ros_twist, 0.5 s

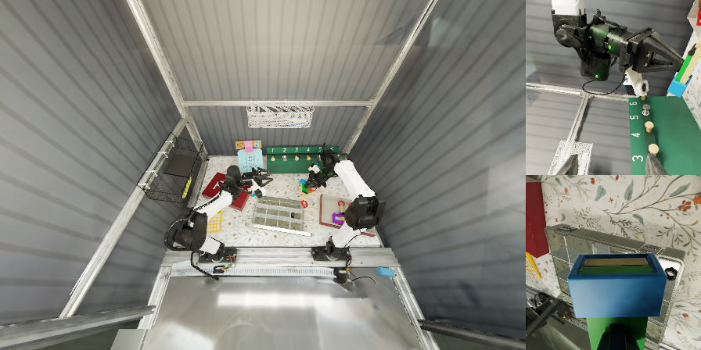R 307 -192 201, 1 54 -84, -13 -84 -53, 9. L 304 15 303, 14 -99 4, -12 -6 -99, 46. Camera -147 49 897, 61 1 -79, -1 -100 -2

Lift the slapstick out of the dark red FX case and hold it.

right_twist: {linear: {x: 0.010, y: 0.101, z: 0.065}, angular: {x: 0.36, y: -0.04, z: 0.08}}
right_gripper: {position: 0.000}
left_twist: {linear: {x: -0.050, y: -0.008, z: 0.028}, angular: {x: -0.14, y: -0.21, z: -0.08}}
left_gripper: {position: 0.046}
